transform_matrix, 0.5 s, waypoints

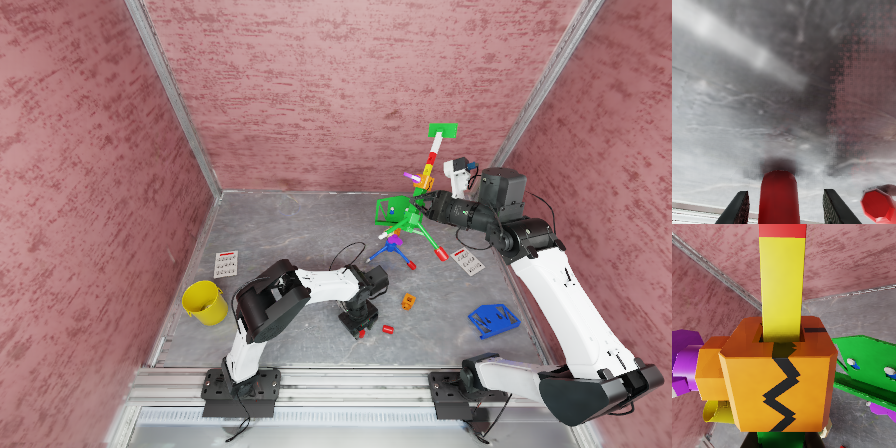R 336 -134 396, 66 64 -39, 33 -71 -62, 20. L 144 -26 24, -27 -22 -94, 59 -81 2, 46. Camera -120 75 863, 63 -2 -78, 0 -100 3
right matrix: 0.673 0.333 0.661 0.336 -0.278 -0.714 0.643 -0.134 0.685 -0.616 -0.388 0.396; gripper: 0.020
left matrix: 0.765 0.587 -0.266 0.144 0.545 -0.809 -0.219 -0.026 -0.344 0.022 -0.939 0.024; gripper: 0.046

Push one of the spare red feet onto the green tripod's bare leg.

right matrix: 0.676 0.326 0.661 0.336 -0.280 -0.716 0.639 -0.135 0.682 -0.617 -0.393 0.396; gripper: 0.001
left matrix: 0.759 0.592 -0.271 0.140 0.552 -0.806 -0.215 -0.024 -0.346 0.013 -0.938 0.019; gripper: 0.043
